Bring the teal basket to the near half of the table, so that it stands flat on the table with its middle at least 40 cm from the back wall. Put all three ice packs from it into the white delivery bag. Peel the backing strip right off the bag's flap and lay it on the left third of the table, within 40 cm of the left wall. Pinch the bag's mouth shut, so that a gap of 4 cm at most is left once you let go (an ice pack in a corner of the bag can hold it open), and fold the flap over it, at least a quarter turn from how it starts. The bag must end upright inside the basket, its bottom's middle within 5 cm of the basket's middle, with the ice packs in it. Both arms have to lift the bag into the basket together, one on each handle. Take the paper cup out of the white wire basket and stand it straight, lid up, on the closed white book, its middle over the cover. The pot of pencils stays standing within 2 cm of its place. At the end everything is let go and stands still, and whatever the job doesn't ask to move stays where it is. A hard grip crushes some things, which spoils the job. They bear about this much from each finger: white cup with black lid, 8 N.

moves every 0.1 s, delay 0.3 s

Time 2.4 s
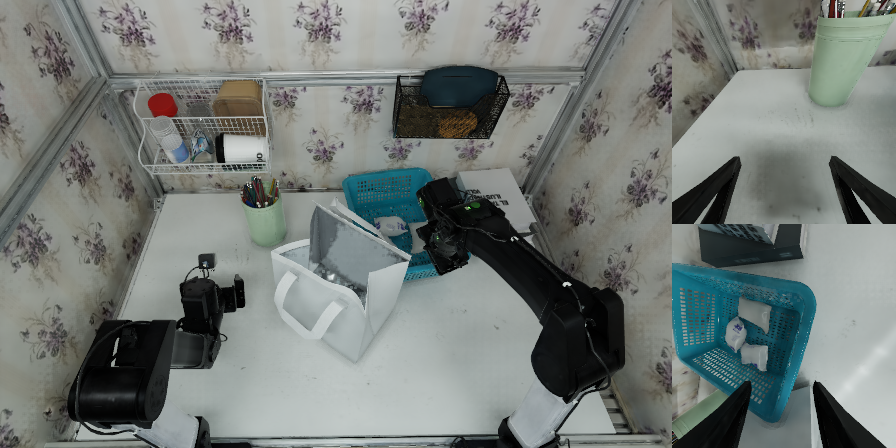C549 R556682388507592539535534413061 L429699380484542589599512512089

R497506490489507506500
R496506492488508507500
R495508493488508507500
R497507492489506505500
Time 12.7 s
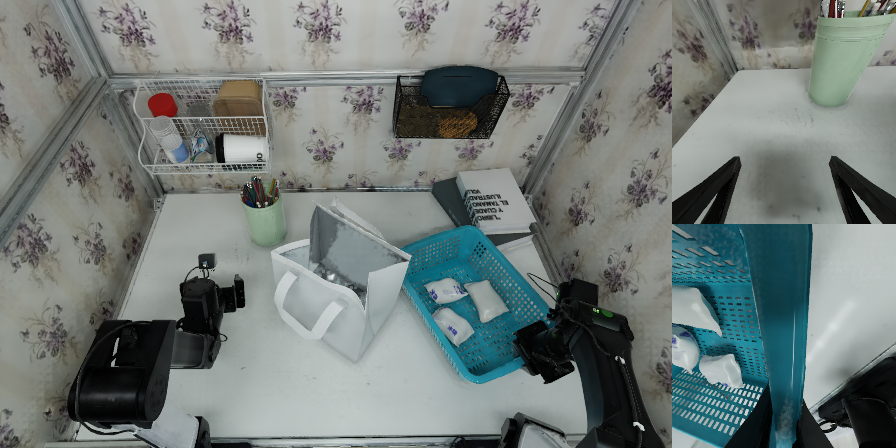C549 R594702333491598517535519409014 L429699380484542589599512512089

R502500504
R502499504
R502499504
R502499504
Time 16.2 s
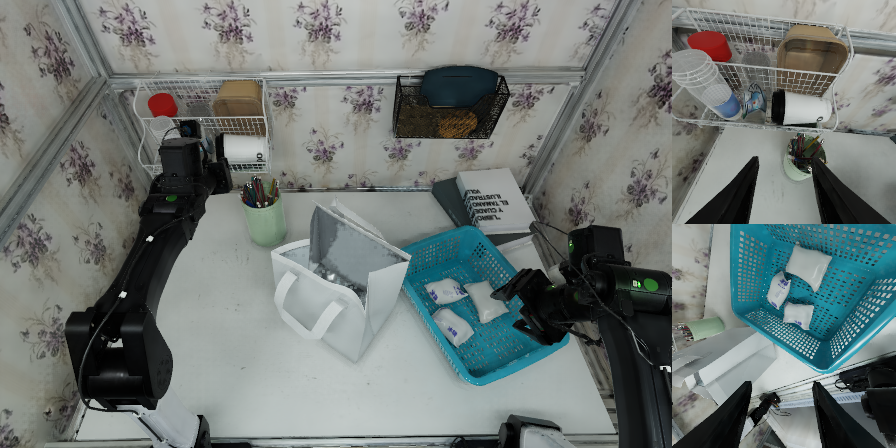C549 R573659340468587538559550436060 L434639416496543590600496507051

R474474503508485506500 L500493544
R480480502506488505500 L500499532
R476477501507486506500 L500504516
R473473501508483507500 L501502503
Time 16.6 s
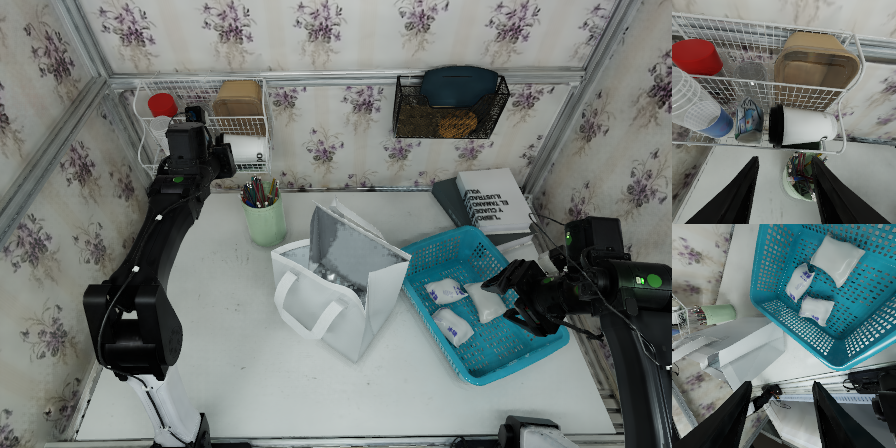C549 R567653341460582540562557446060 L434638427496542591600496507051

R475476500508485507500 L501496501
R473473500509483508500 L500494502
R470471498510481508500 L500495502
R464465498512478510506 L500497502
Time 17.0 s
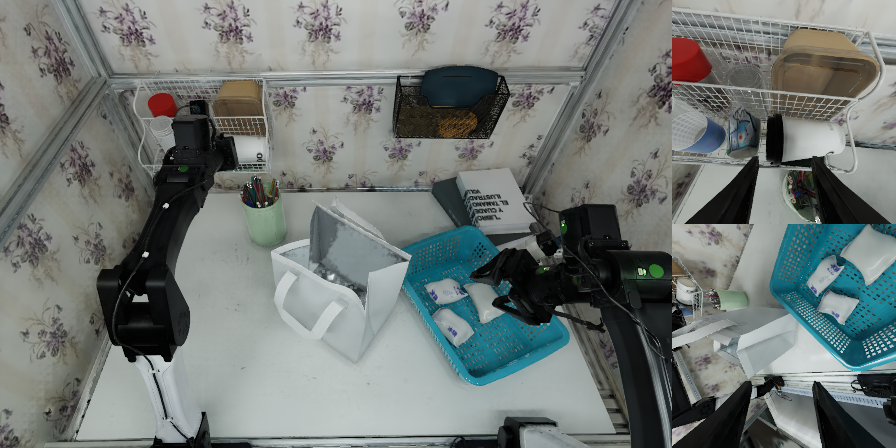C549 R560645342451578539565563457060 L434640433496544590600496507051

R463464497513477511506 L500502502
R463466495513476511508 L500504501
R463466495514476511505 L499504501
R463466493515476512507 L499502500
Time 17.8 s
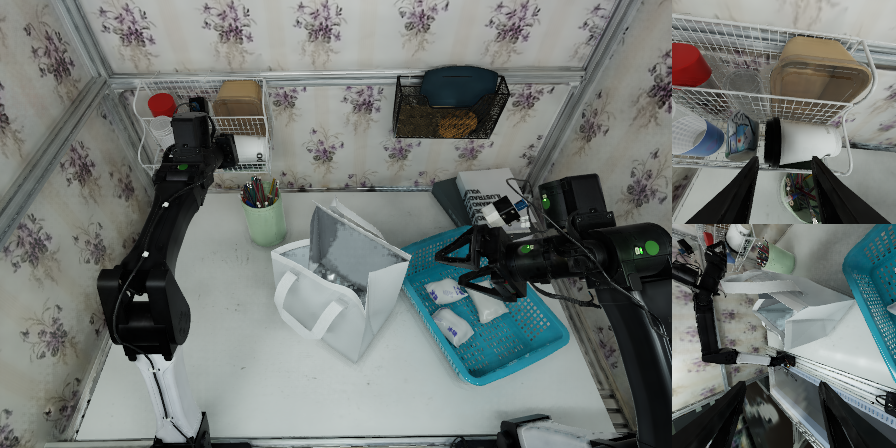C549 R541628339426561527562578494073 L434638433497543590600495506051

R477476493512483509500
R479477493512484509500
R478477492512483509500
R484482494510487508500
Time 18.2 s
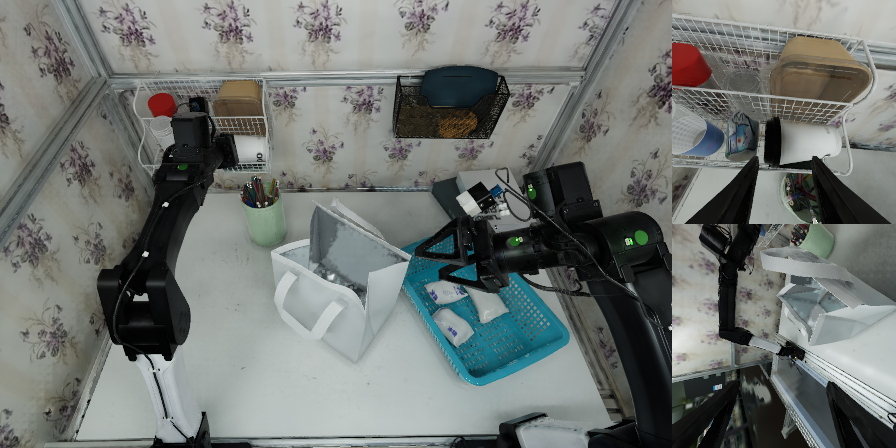C549 R532621335416552517554583512088 L434638433497543590600495506051

R486483495509489507500
R487484495509490507500
R486484495509489507500
R488485496508490506500
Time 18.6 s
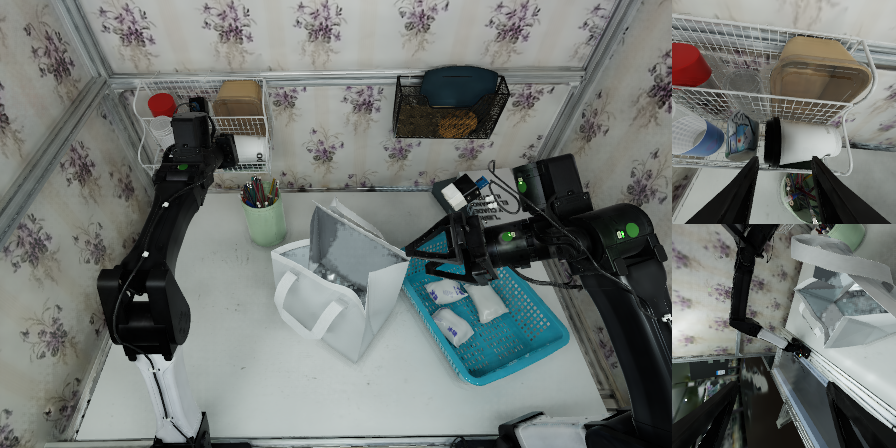C549 R528616333412547510548585523088 L434638433497543590600495506051

R489486497508491506500
R489486496508491506500
R489487495508491506500
R491487496507492505500
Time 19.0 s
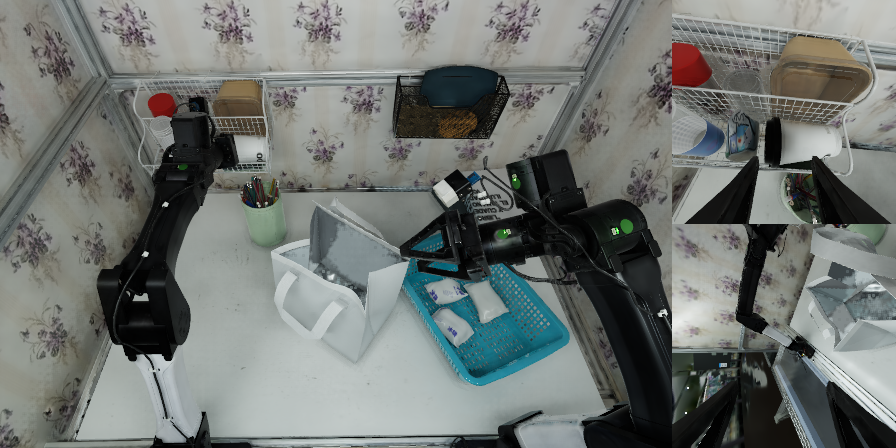C549 R525614332410543506543586529088 L434638433497543590600495506051

R493489497507494505500
R495491498506495504500
R496493498505496504500
R497494497505496503500
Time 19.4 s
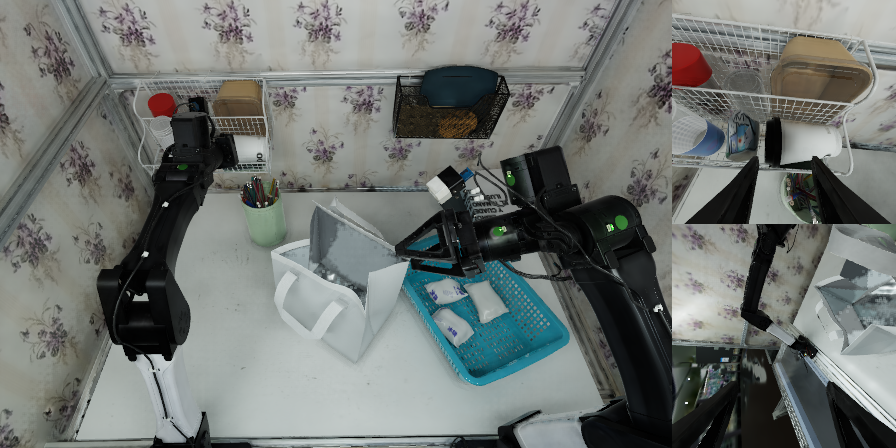C549 R523612331409541503540586533088 L434638433497543590600495506051

R497494498504496503500
R498495498504496503500
R498496499503497502500
R499497500
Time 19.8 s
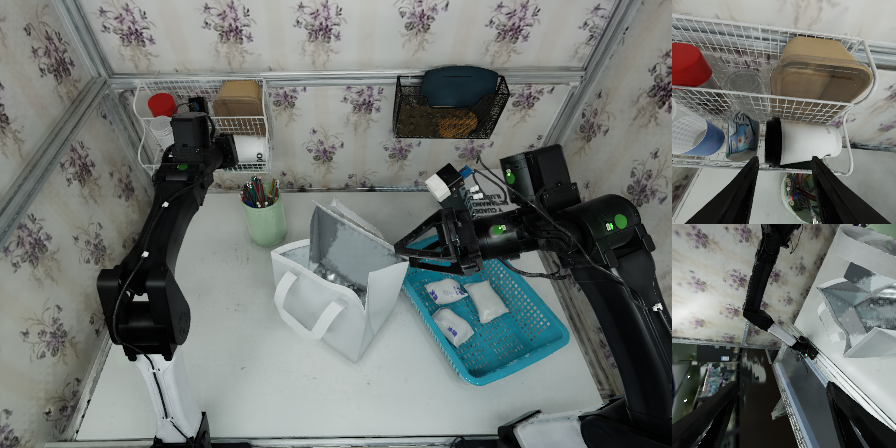C549 R522611331408540502538586535088 L434638433497543590600495506051

hold
hold
hold
hold
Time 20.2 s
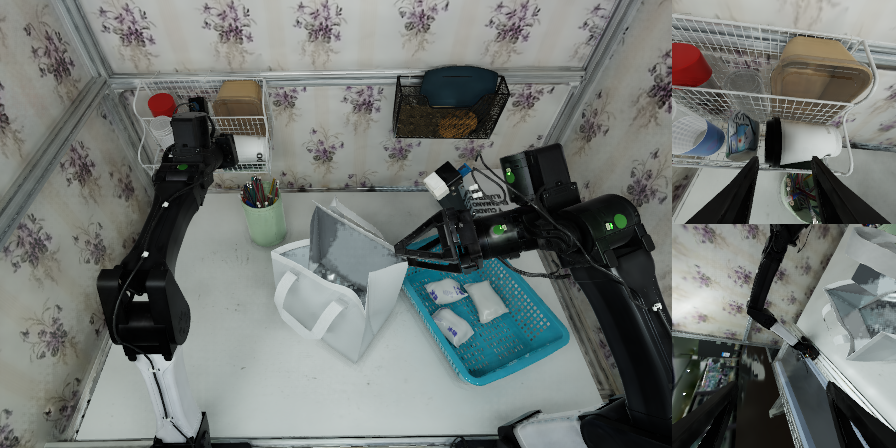C549 R522610330407538500535585539088 L434638433497543590600495506051

L495502505501500498500
L491503510501500496500
L489505514501500495500
L490506518502500494500
L496506518502501496500
L501503517503501497500
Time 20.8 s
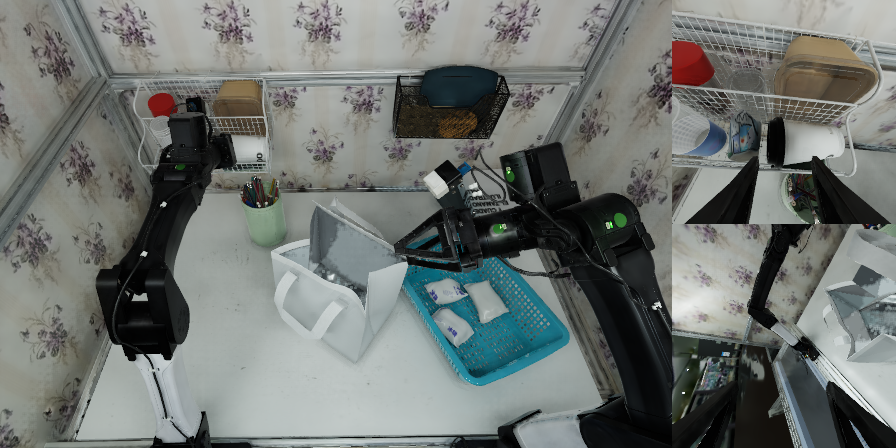C549 R522609330407538500535585539088 L432639434497543590600493507051

L503498515504501498500
L503494511504501498500
L503493510504501499500
L503494511504501499500
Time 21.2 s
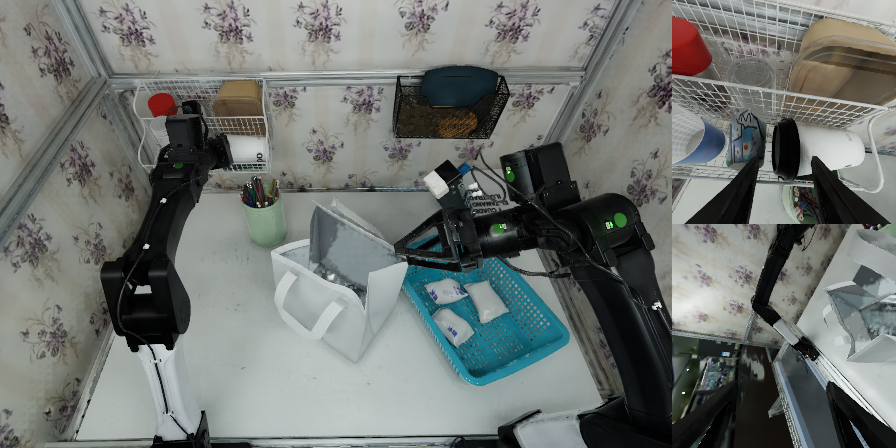C549 R522609330407538500535585539088 L429644438498545589599490508051

L503498512503501499500
L503501513503501499500
L503500511
L503497509503501500488
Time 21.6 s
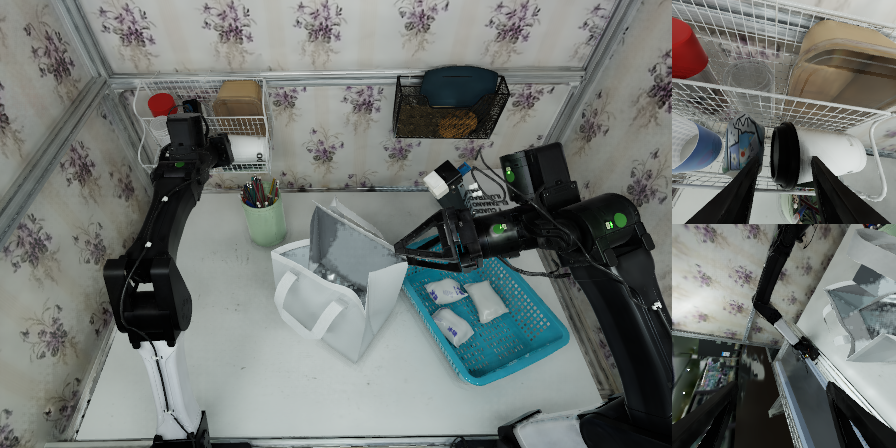C549 R522610330407538500535585539088 L429644440498544590599489508051

L503496507503501500488
L502497506503501500494
L502498506
L502498506
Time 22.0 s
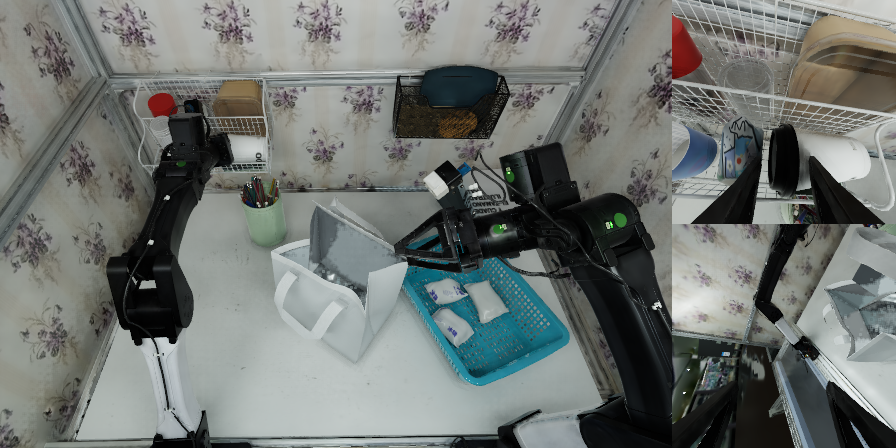C549 R522610330407538500535585539088 L429645441499544590599488507042

L502499505
L502499503
L502499501
hold
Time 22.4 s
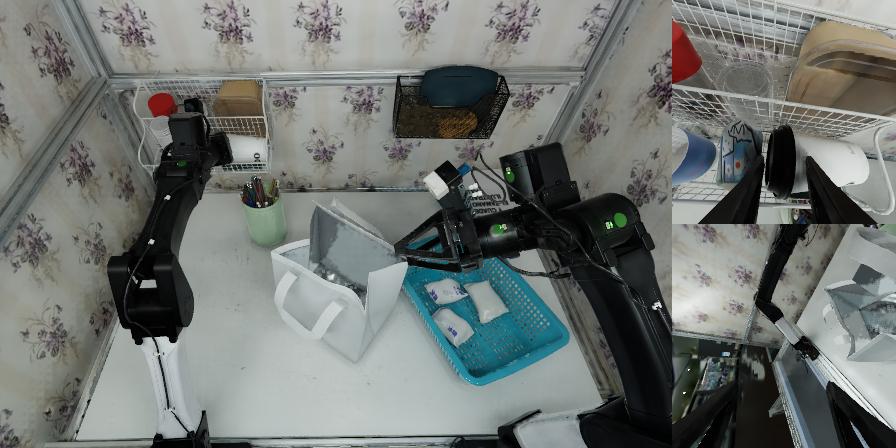C549 R522610330407538500535585539088 L429644442499542591599488507039

hold
hold
L500500502
L498500504
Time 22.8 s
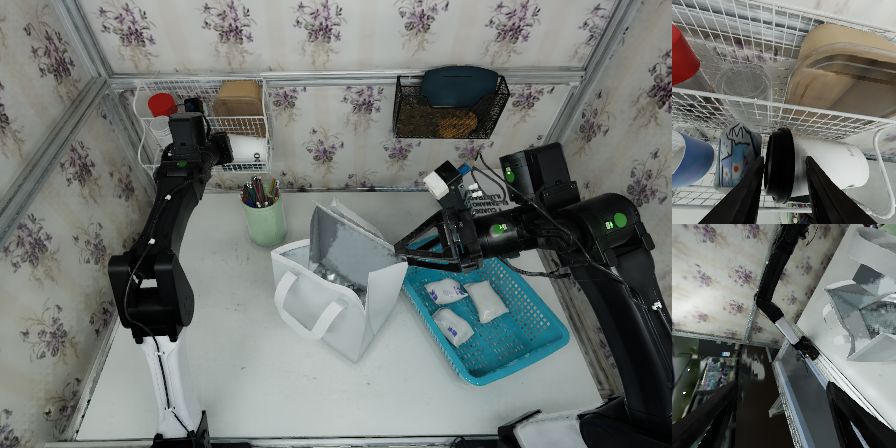C549 R522610330407538500535585539088 L429644443499542591599488506039

L498500503499500500495
L498502501499500500495
L498503499498499500495
L498504498498499500495
L498504498498499500495
L498504498
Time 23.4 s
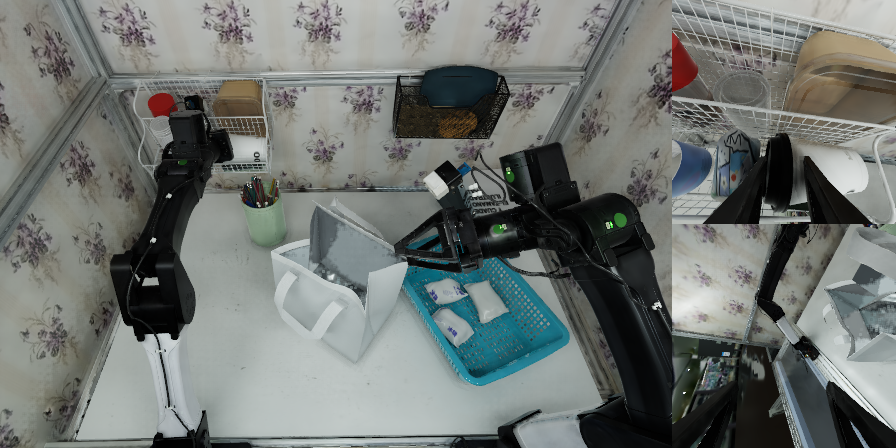C549 R522610330407538500535585539088 L429643444499540592599488506035

L498504498
L498504498
L498504498
L499504498498500500495
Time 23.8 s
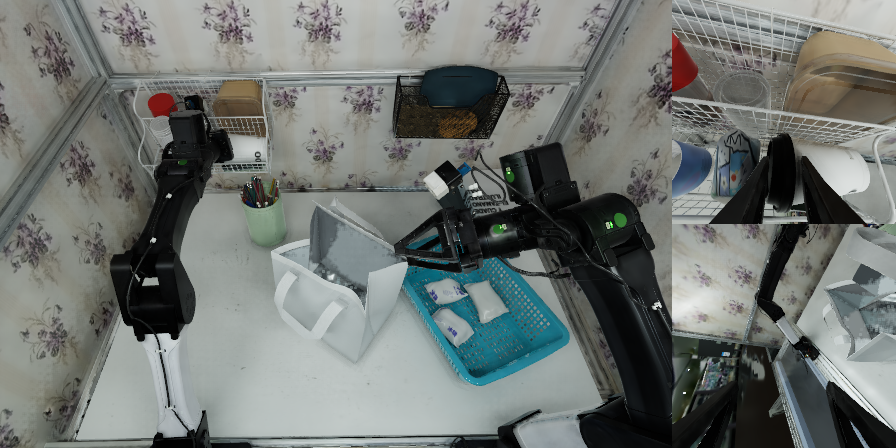C549 R522610330408538500535585539088 L429643444499540592599488506030

L499503498498500500495
L499503498498500500495
L500503498
L500503499
L500503499
L500503499
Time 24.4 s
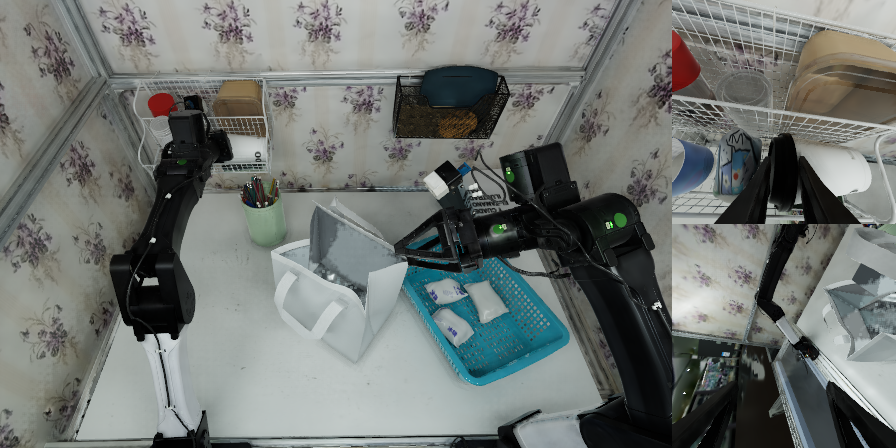C549 R522610330408538500535585539088 L429643444499541591599488507025

L500503499
L500503500
L500503500
L500503500
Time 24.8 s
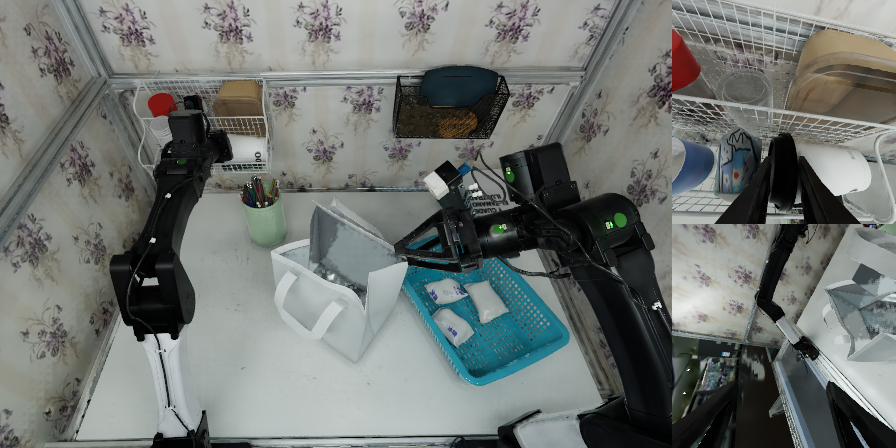C549 R522610330408538500535585539088 L429643444499541591599488507025

L500503500
L500503500
L500503500
L500503500
L500502500
L500502500
L500502500
L500502500
L500496500
L500490500
L500484500
L500477499
L500470496504500500500
L500463493505500500500
L500455490506500500500
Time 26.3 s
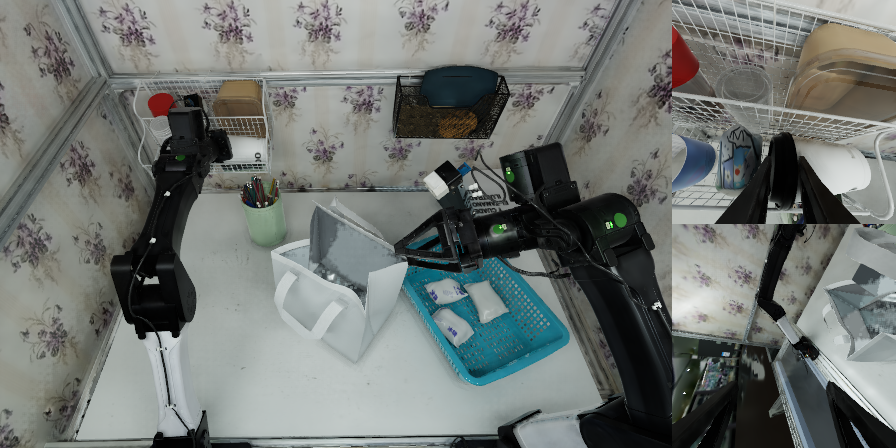C549 R522610330408538500535585539088 L429643444499546589599488507025

L500449488507500500500
L500447487508500500500
L500449487507500500500
L500461491507500500500
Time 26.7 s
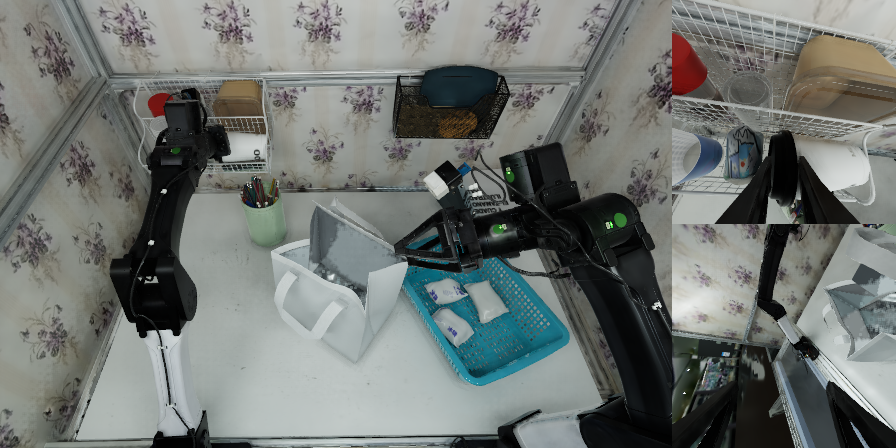C549 R522610330408538500535585539088 L429638441499548588599488507025

L500472496506500500500
L500484499505500500500
L500482501506500500500
L500478503508500500500
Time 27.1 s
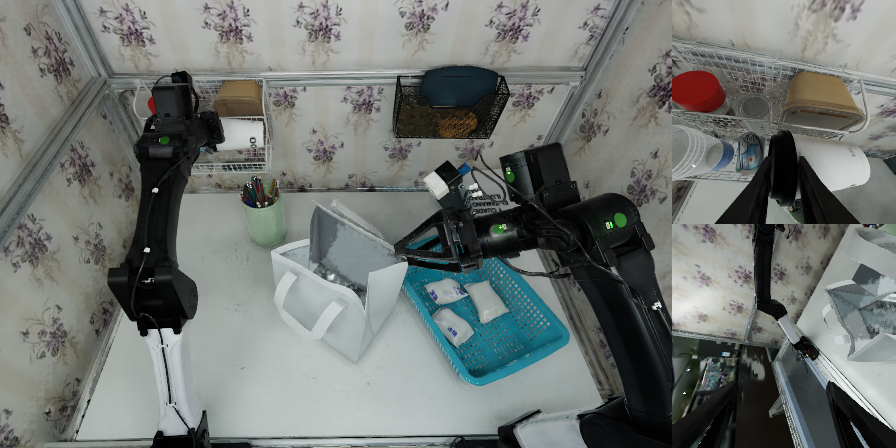C549 R522610330408538500535585539088 L429628437499546589599488507025

L500476503509500500500
L500477503509500500500
L500480503508500500500
L500482502507500500500
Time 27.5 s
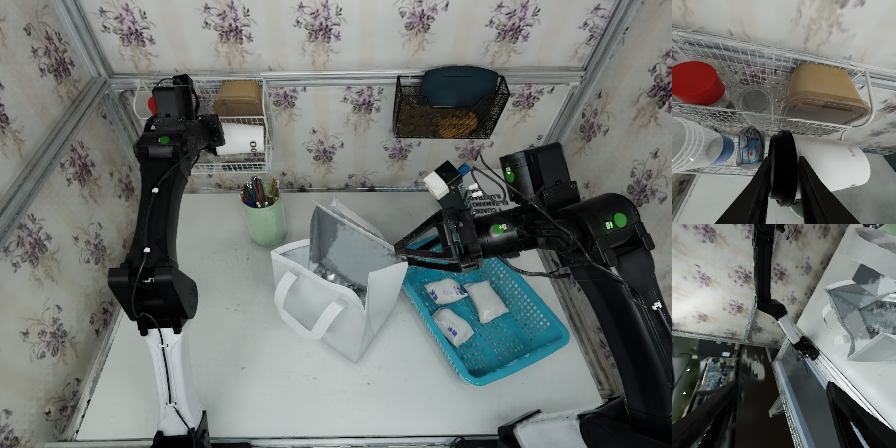C549 R522610330408538500535585539088 L429629437499549587599488508025

L500486501505500500500
L500490499503500500500
L500493498
L500494498
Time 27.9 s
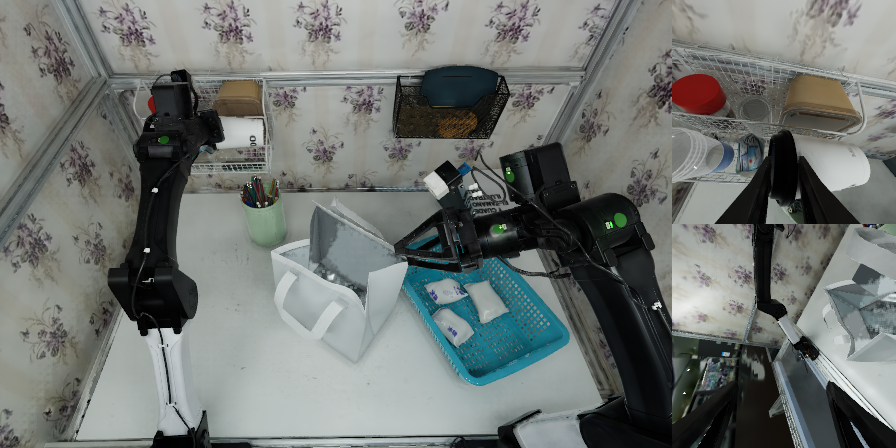C549 R522610330408538500535585539088 L429626438499544590599488507025

L500495497
L500495497
L500498498
L500499498
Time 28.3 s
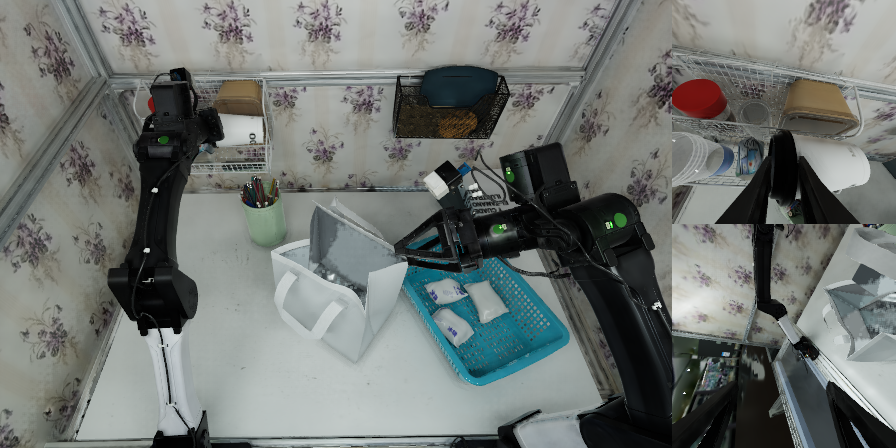C549 R522610330408538500535585539088 L429625438499542591599488507025

L500499498
L500501498
hold
L500501498
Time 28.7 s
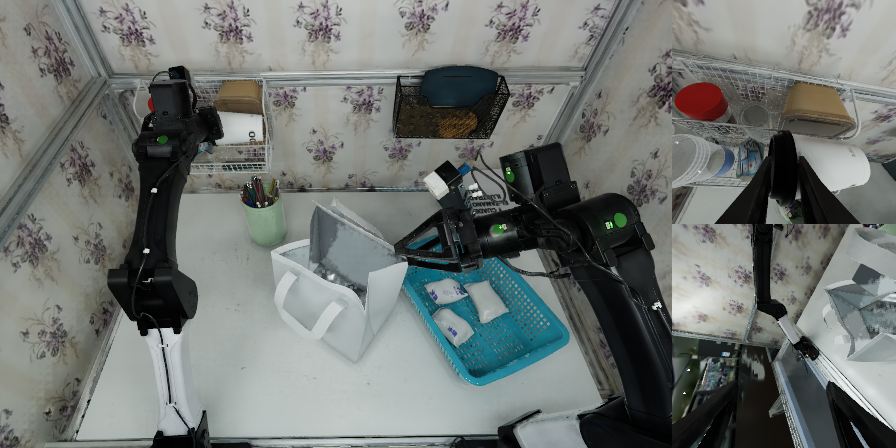C549 R522610330408538500535585539088 L429624438499542591599488506025

hold
hold
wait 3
L500502501
L500503501
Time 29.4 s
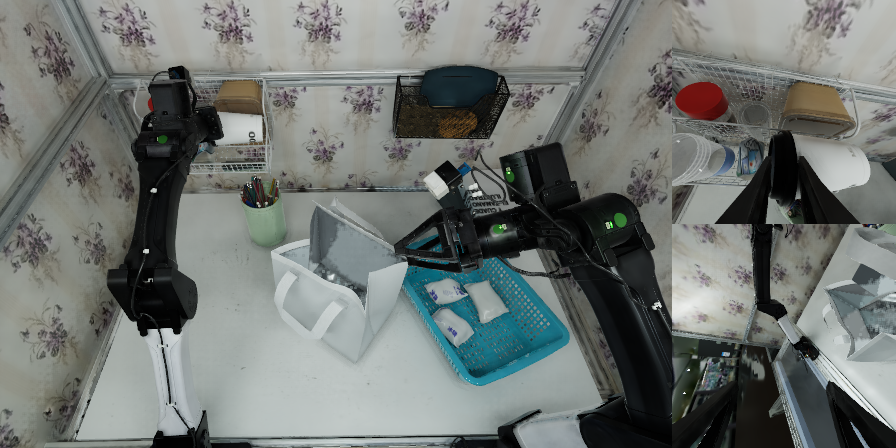C549 R522610330408538500535585539088 L429624437499542591599488506025

L500503501
L500502501
L500502501
L504497488500505501500
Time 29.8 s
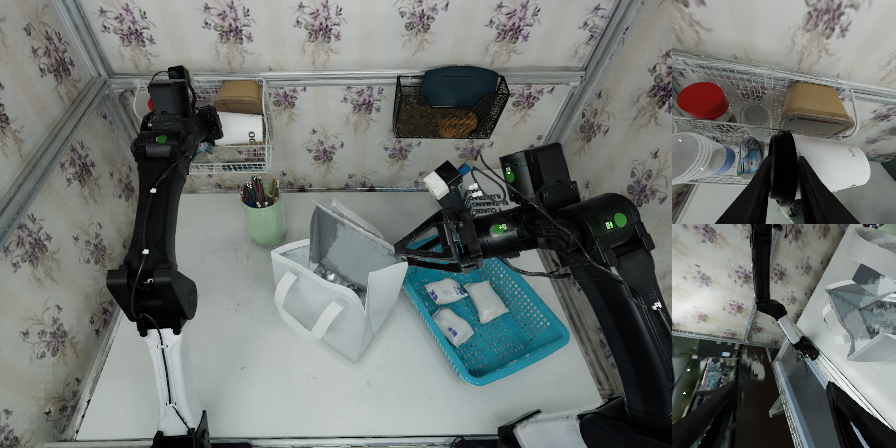C549 R522610330408538500535585539088 L429624437499542591599488506025

L508492474501510503500
L509486468502513503500
L511470465507515504500
L513464465509517505500
L514475470507517505500
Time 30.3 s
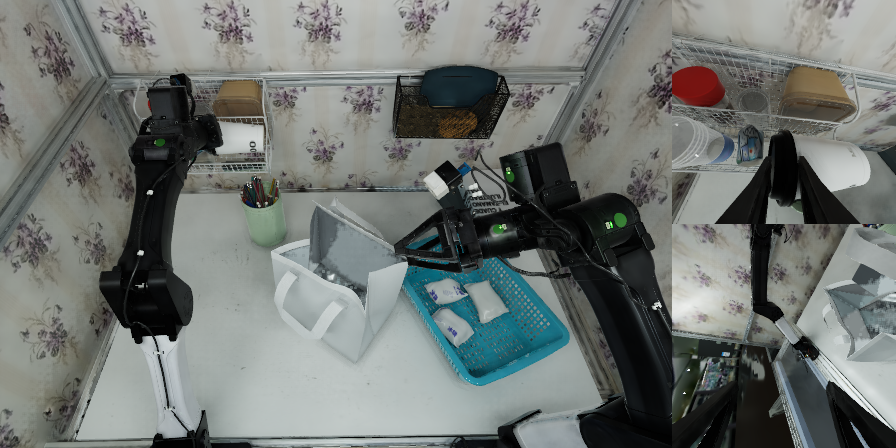C549 R522610330408538500535585539088 L430627432503547588599488503025

L515482469505518505500
L516486468504519505500
L515490470502517505500
L516489467502518505500
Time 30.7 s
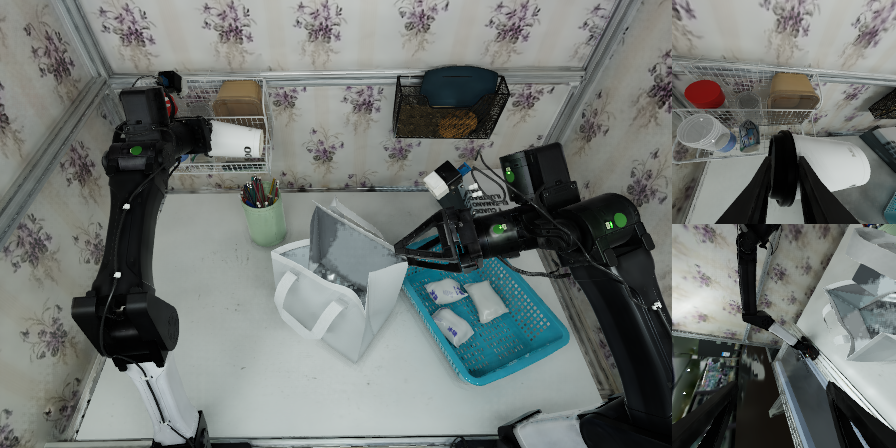C549 R522610330408538500535585539088 L432617420514542590599491489025

L517489463501519505500
L516494466500518505500
L518495464500519505500
L521496462500520505500
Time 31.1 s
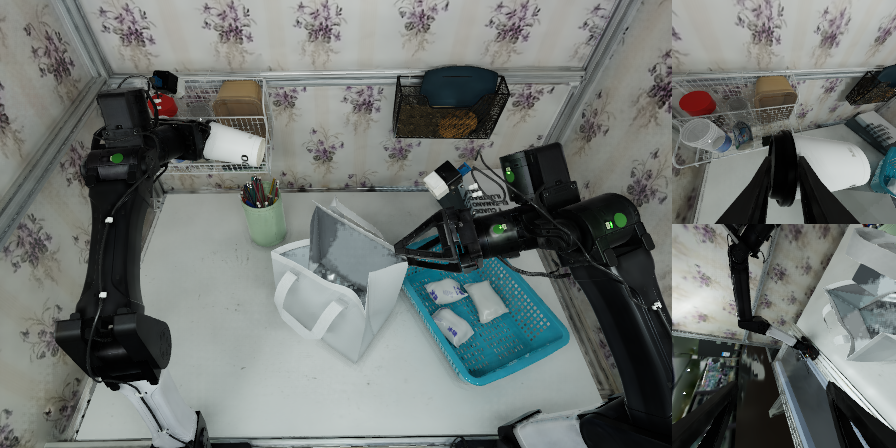C549 R522610330408538500535585539088 L434612409526539588596495473025

L520499467499518504500
L522499465499518504500
L524499464499519504500
L522499469499517503500
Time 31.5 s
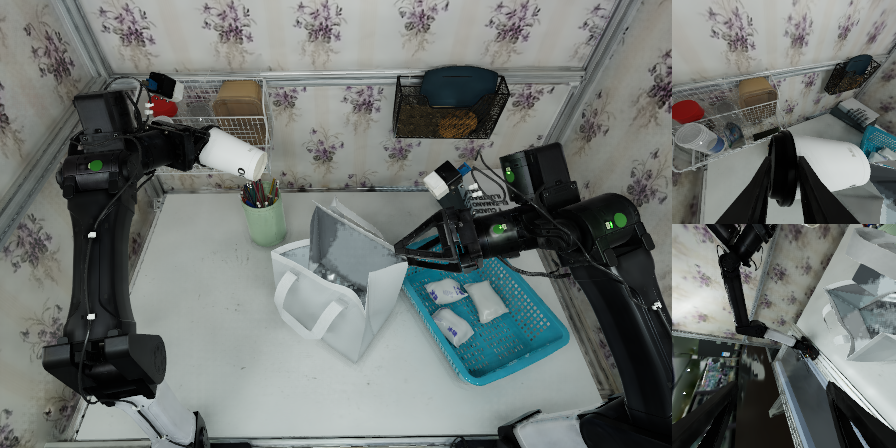C549 R522610330408538500535585539088 L438607398538539584591500458025

L524496467501518503500
L527493464502519503500
L525493468502517503500
L529492467503518503500
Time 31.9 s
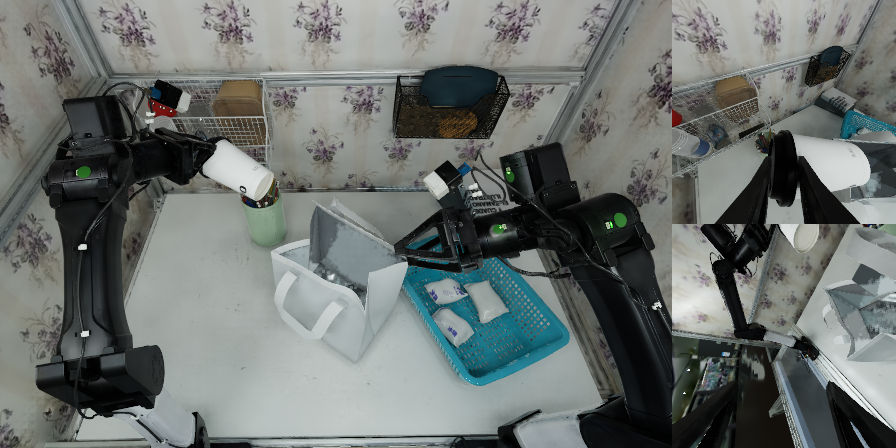C549 R522610330408538500535585539088 L443606389550540577583503445025

L533494465502519503500
L530497470501517502500
L533497469502518502500
L535498469502519502500
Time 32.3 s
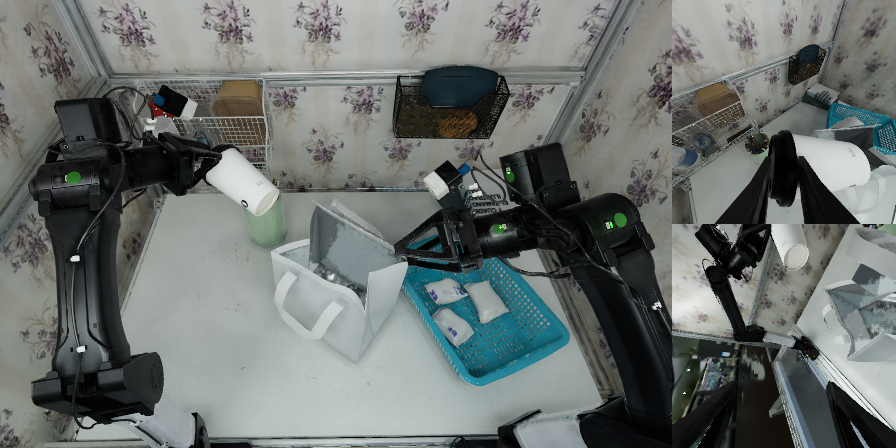C549 R522610330408538500535585539088 L449603379559540570575507434025

L533499472502517502500
L535499472502517501500
L536499472502517501500
L534501475501516501500
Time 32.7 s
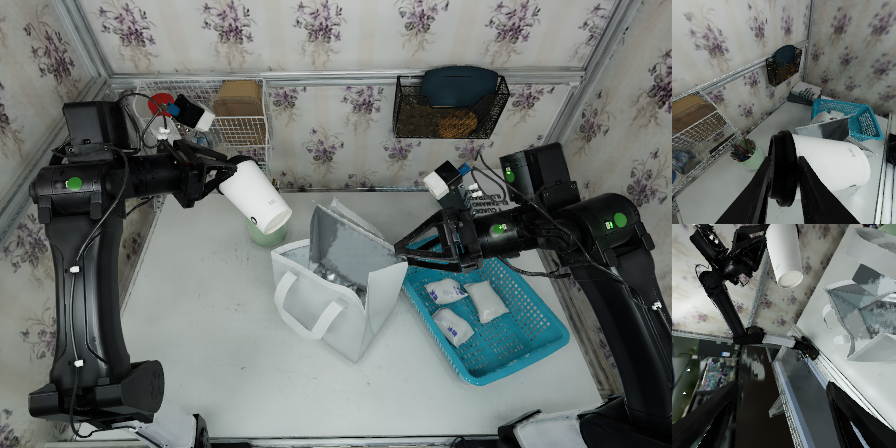C549 R522610330408538500535585539088 L458602371568540562563511423025

L536504476500516501500
L537506477500516502500
L535507479500515501500
L536506479500515502500
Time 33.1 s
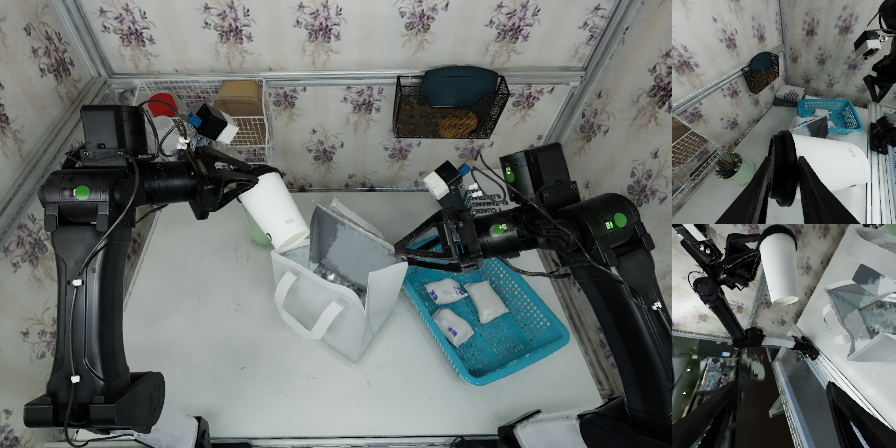C549 R522610330408538500535585539088 L468599362576539552550516415025

L536506479501515502500
L533505482501514502500
L534504482502514502500
L532504483502513502500
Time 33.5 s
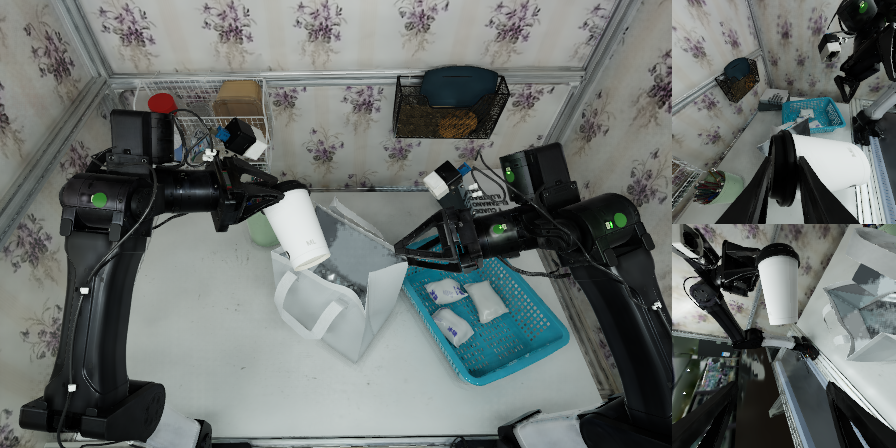C549 R522610330408538500535585539088 L479600355583539540536518409025

L531504485503512502500
L522503492502508502500
L518503496502506502500
L517503498502505502500
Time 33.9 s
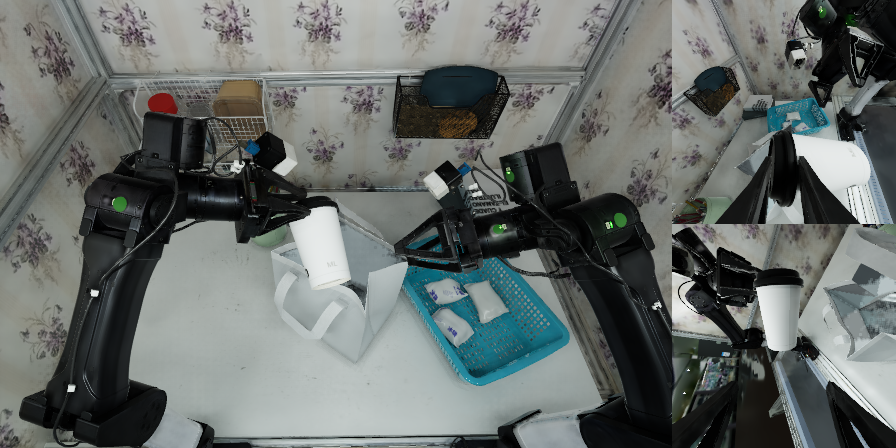C549 R522610330408538500535585539088 L489600347588540527521520404025

L518504498502506502500
L518505499502506502500
L516505502501504502500
L514505504501503502500
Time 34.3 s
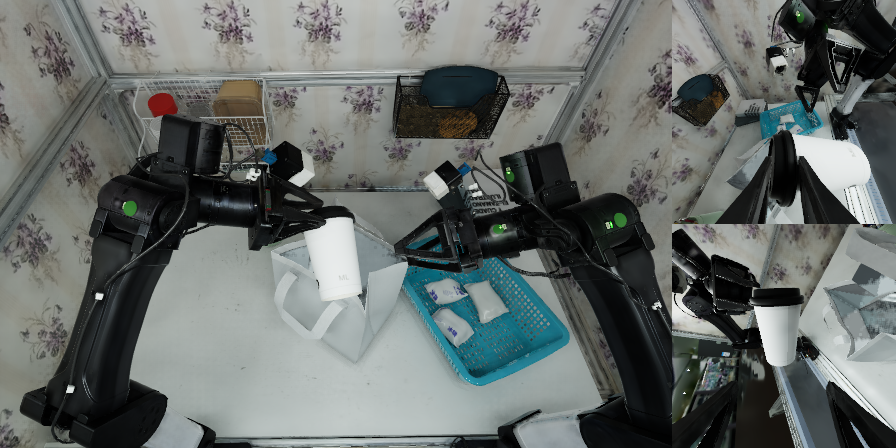C549 R522610330408538500535585539088 L494600343589540522514522403025

L514504504501503501500
L513504504501503501500
L514504503501504501500
L512505505500503501500
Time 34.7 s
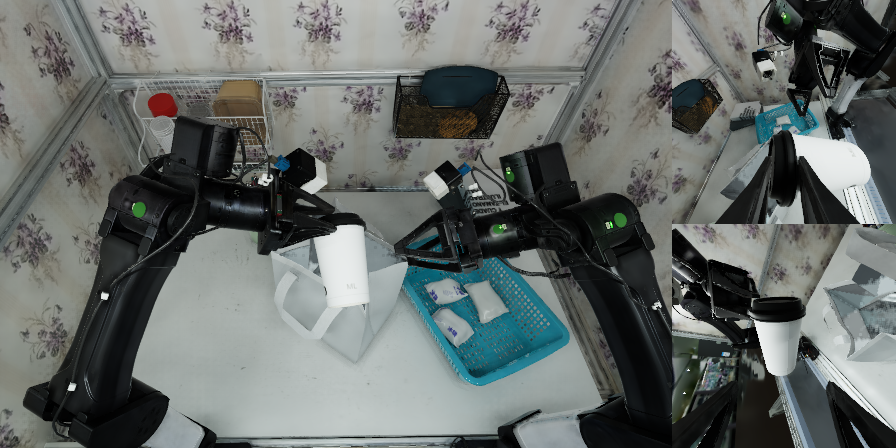C549 R522610330408538500535585539088 L498600340590541518509523403025

L510504506
L507504507
L507504507
L506504507
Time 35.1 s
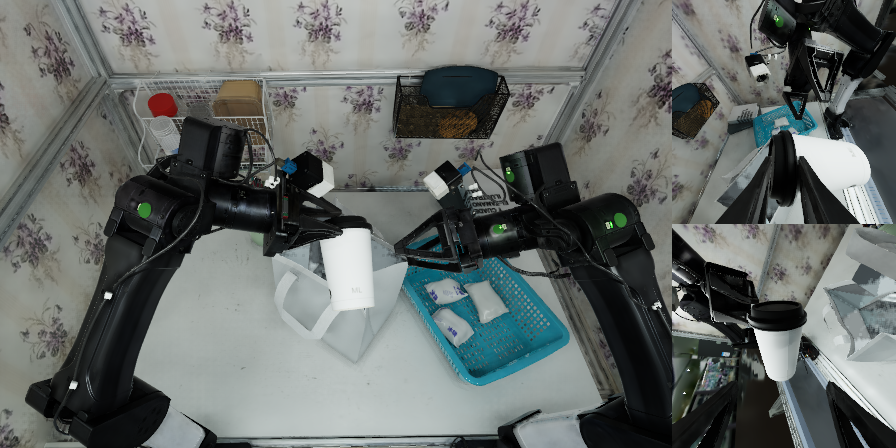C549 R522610330408538500535585539088 L500600339590540516506524403025

L506504507
L506504506
L504502504
L501500501
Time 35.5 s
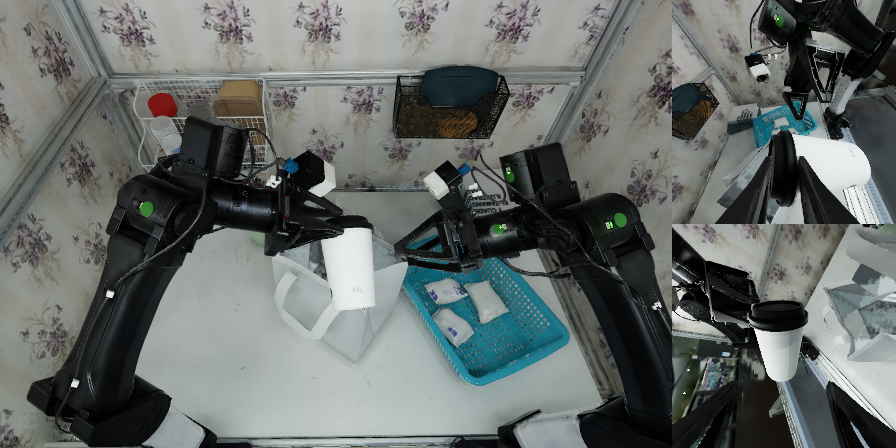C549 R522610330408538500535585539088 L501600340590541515506524403025

hold
hold
hold
hold
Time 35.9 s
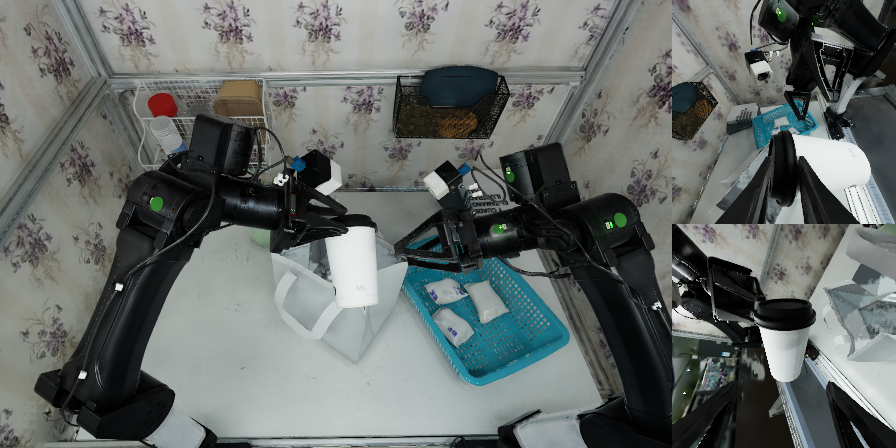C549 R522610330408538500535585539088 L502601341590541515505524403025

R489505501
R478510502500498500500
R470514502
R469512503502499501500
R479505505503501502500
R482501504504502502500
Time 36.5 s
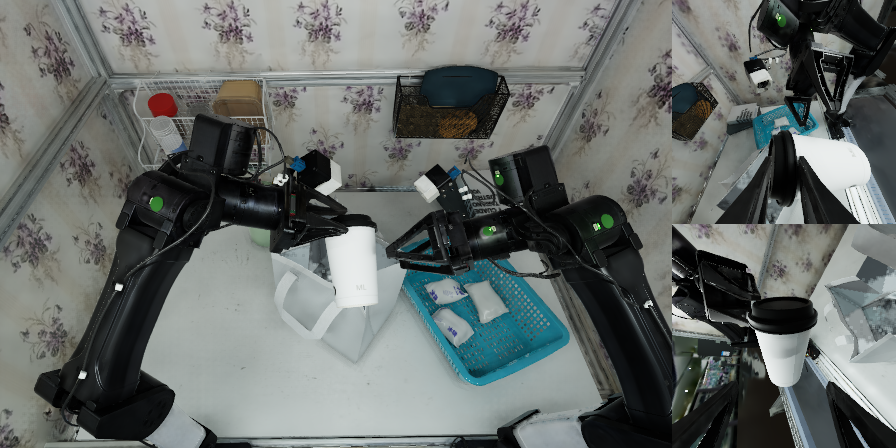C549 R518612330408539497535586538088 L502601341590541515505524403025

R484499503504503502500
R482501500503502502500
R488500500503502502500
R491499501503502502500
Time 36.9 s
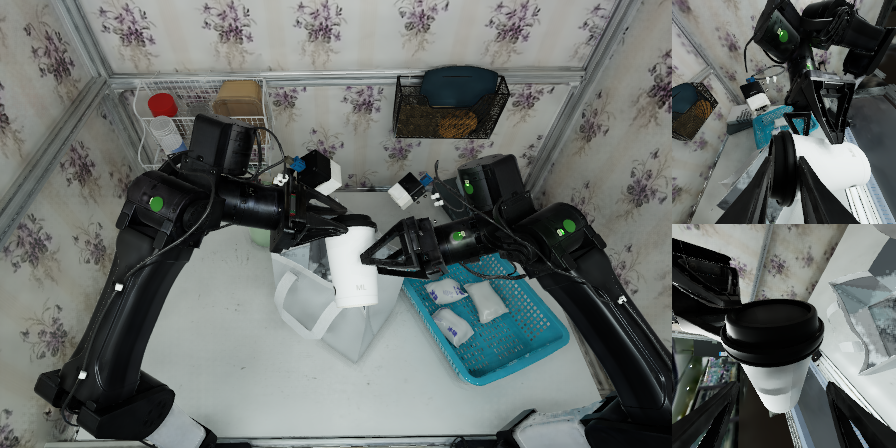C549 R510616331408539496535586538088 L502601341590541515505524403025

R492498501503502502500
R491499499503501502500
R491500498
R491500499
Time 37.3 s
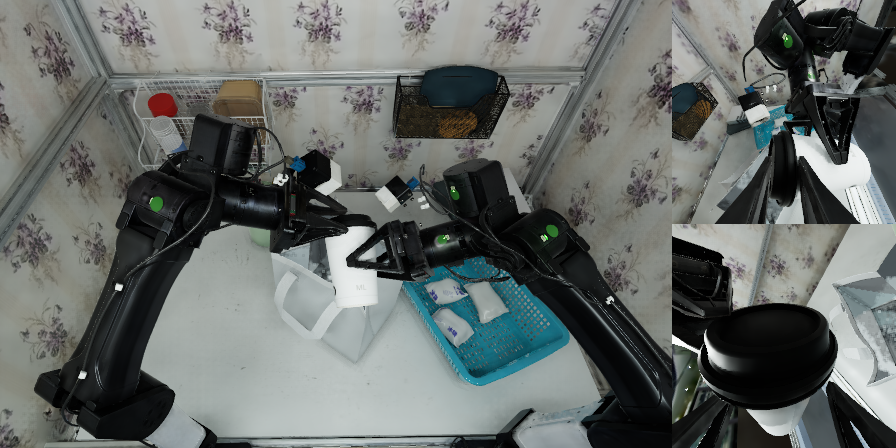C549 R506618331408539497535585539088 L502601341590541515505524403025

R491499499
R493499500
R496499500501501501495
R498500500501501500495
